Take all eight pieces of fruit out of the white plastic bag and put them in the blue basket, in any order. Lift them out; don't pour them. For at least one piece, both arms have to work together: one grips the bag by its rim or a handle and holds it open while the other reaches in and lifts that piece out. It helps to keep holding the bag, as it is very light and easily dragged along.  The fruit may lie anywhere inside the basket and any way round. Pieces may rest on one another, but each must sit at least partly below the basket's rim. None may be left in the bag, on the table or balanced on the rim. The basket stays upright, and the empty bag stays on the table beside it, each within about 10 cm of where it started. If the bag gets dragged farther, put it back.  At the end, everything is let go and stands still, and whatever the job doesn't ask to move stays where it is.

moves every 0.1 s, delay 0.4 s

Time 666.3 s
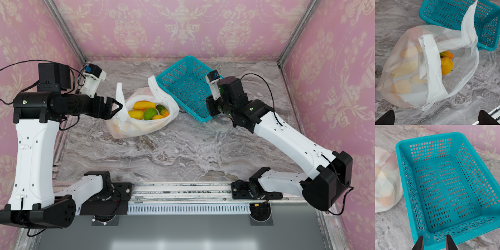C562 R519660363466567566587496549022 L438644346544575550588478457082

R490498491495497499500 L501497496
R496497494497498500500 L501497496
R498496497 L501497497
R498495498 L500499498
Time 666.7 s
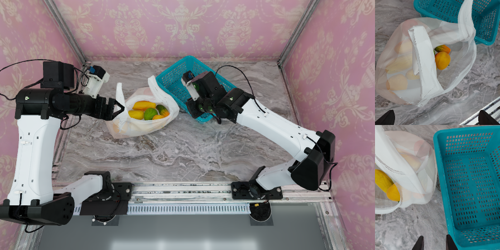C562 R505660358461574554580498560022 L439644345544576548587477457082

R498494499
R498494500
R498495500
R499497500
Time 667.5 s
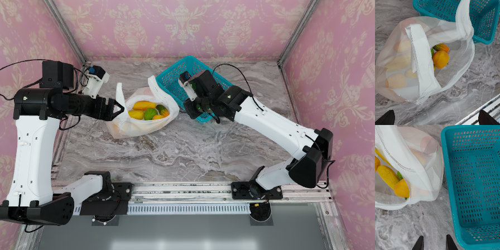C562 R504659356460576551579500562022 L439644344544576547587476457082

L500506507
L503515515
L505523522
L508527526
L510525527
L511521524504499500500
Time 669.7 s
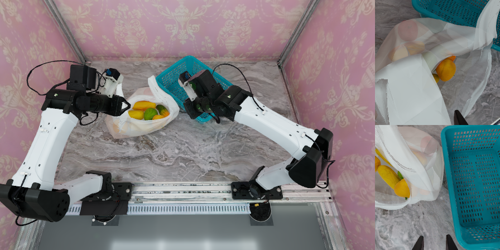C562 R504659356460576551579500562022 L444658355543577547587477458028

L500499500500500500491
hold
hold
hold
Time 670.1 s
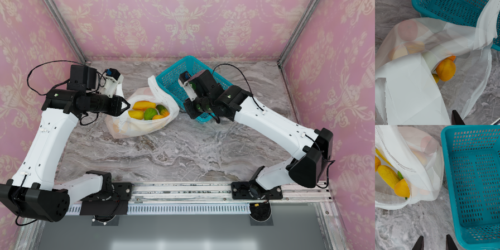C562 R504659356460576551579500562022 L444658355543577547587477458028

R492501500 L498494496504501499490
R485501499 L496488491507502498490
R468503499 L492488486509503497490
R456504500 L489489483510506496490
R447504501501503500500 L489495483508509495490
R445503502502504500500 L491500484506511494490
R453501504502505501500 L495504485504512494490
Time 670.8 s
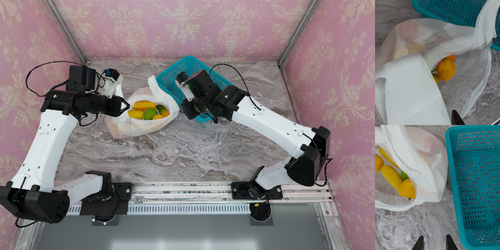C562 R499660355459577549577501564022 L443656353544575550588478457028

R462501505502506501500 L498505486503512494490
R477501506502506500500 L503501487503511495490
R486501505502505499500 L505498488503510495490
R497502504501504498500 L506499490503508497490
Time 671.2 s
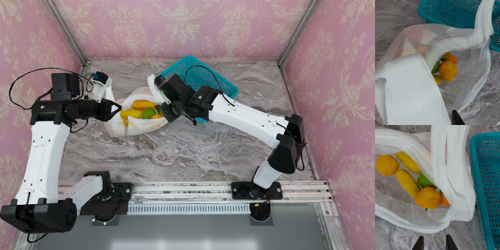C562 R479662353458577548576501565022 L437656351547570554586477454028

R503502504501504498500 L506499491502507497490
R505503504501504498500 L507499493502506498490
R505504504501503498500 L506499493501505498490
R505503503501503498500 L506499494501504498490
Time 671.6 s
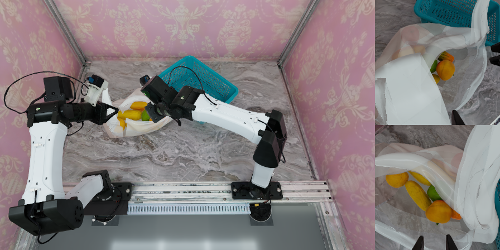C562 R471661354458576549577501564022 L435656349552567553583475450028

R504504503501502498500 L506499494501504498490
R504504502 L505499495501503498490
R503504501 L504499496
R503504501 L502500498
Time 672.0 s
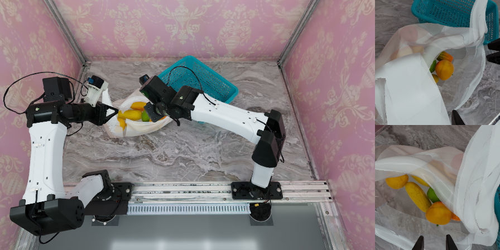C562 R471661354458576550578501563022 L436656349553567552582476448028

R502504500
R502504499
R502504499
R501503500
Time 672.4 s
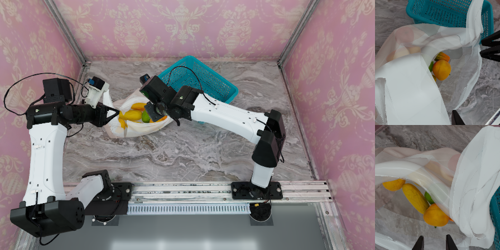C562 R471661355460575552579500562022 L437656347556565551580475445028

hold
hold
hold
R496505499
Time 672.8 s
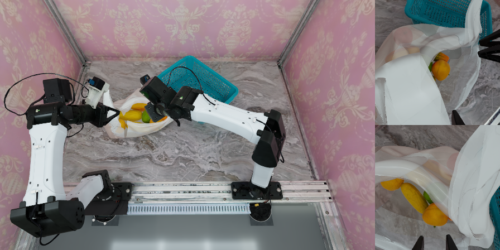C562 R472662355461576551579499562022 L437656347556565551580475445028

R493510498
R485524495
R477534492
R480536487503500504500
R486531484505501508500
R492535487506501509524
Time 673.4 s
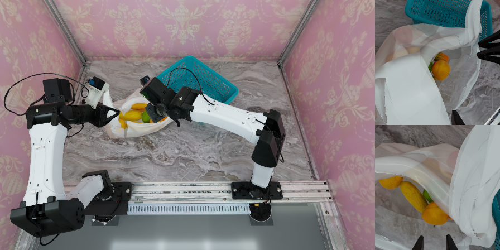C562 R471665354462577551579499562022 L437656347556565551580475445028

R492533493507502510524
R489520501507502512539
R486512506506502512526
R484503507505501511522
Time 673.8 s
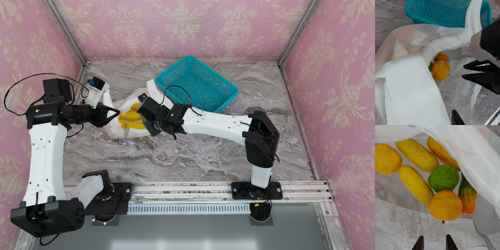C562 R470685347466580549578495563032 L437656347556565551580475445028

R486502506504501509509
R490500505503501506505
R493498504503501505500
R494496503502500504500
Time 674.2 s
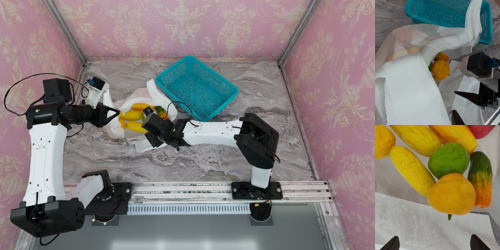C562 R470695346462577552578497562074 L437656347556565551580475445028

R495497502502500503500
R496497502
R496497502
R497498501
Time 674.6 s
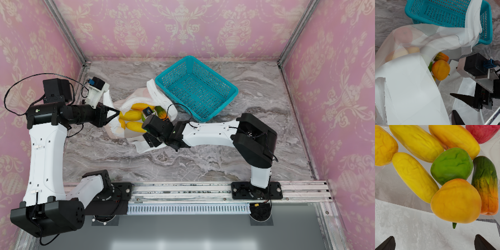C562 R468696347460574553579498562079 L437656347556565551580475445028

R498499500
hold
hold
hold
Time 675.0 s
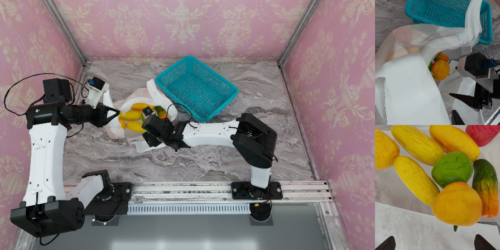C562 R467695348459573554579499562079 L437656347556565551580475445028

R501502503499500498500
R503502507499500496500
R506504518498501491500
R509503527497501488500
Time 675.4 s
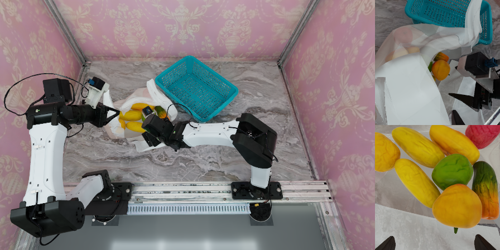C562 R467695348458573555579499561079 L437656347556565551580475445028

R506506531497501489500
R506512527497500490500
R501520518497498493500
R497523513497497495500
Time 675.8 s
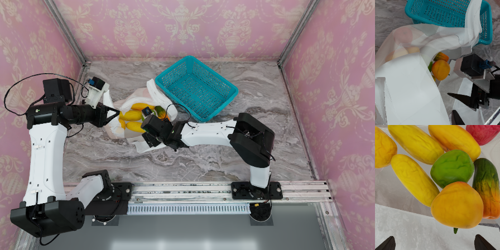C562 R467696351463575554579496561079 L437656347556565551580474445028

R494519511497497498500
R489512511
R489504511500498502500
R491502510
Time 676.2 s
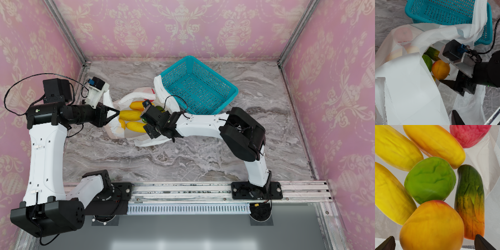C562 R469703359471579554580489559079 L437656347556565551580474445028

R494500508499499502495
R496499506499499502495
R497498505499499502490
R497497505499499501490
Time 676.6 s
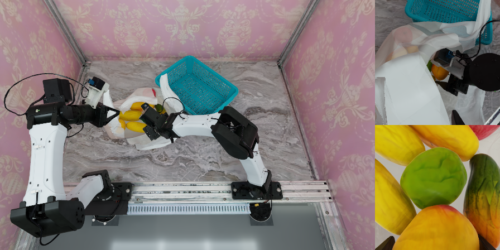C562 R467707360471580553579489561079 L437656347556565551580474445028

R498498504499499501490
R498498503499499501490
R498497503499499501490
R498497502499500501490
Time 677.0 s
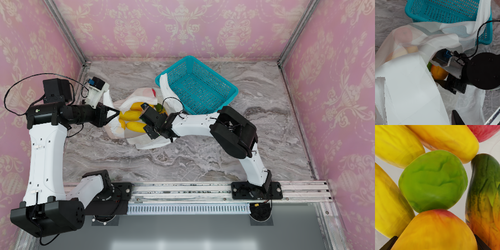C562 R467707361470579553579489560067 L437656347556565551580474445028

R498497501499500501490
R499499500499500500495
R501501499499500499495
R502501499500500499495
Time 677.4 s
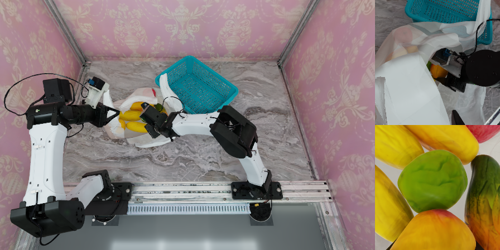C562 R466707362469579552579490561061 L437656347556565551580474445028

R502501499500500499505
R502501499
R502501499
hold
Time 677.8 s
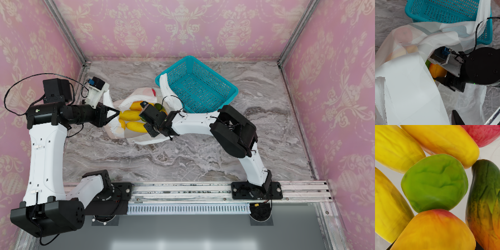C562 R466707362469579552579491561061 L437656347556565551580474445028

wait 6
R501487500501500502500
R499473500502500504500
R500456497503500505500
R500440496504500506500
R501431483504500510500
R502430472504500513500
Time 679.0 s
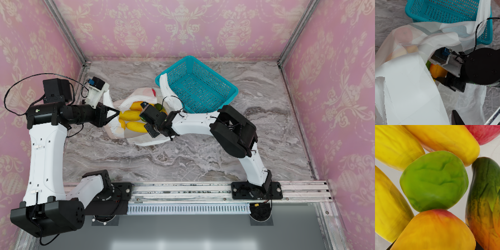C562 R466707362469580552578491561061 L437656347556565551580474445028

R504434460504500514500
R508442455503500514500
R512441463501502510500
R516436471500503506500
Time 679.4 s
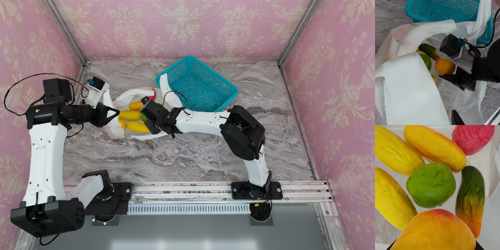C562 R468692359464577553578493562061 L437656347556565551580475445028

R522432483500504504500
R528428490500504503500
R545443504500503501500
R559460516498502499500
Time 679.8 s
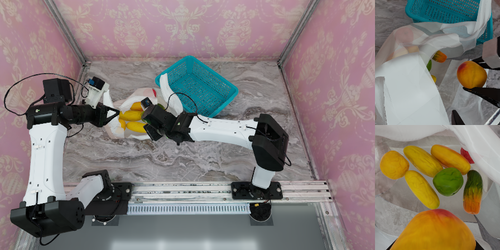C562 R470676345456572553577499564061 L437656347556565551580475445028

R568487531496501496500
R569507539494500493500
R555517543495496493500
R542517546496492494500
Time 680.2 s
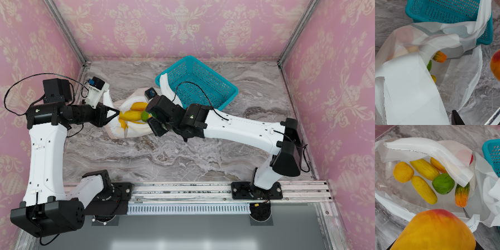C562 R480658345456571555579501562061 L437656347556565551580475445028

R526514554499490496500
R514516563500489496500
R503517572501488496500
R498511579504488498500
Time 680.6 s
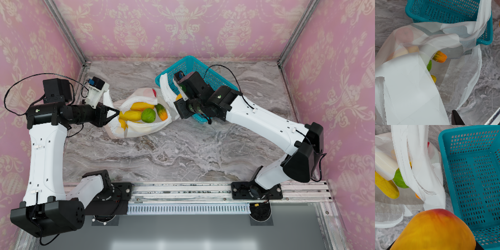C562 R503661362466577554583498556061 L437656347556565551580475445028

R497507580506488499500
R497508580506489498500
R492515573506490498500
R489523567505491498500
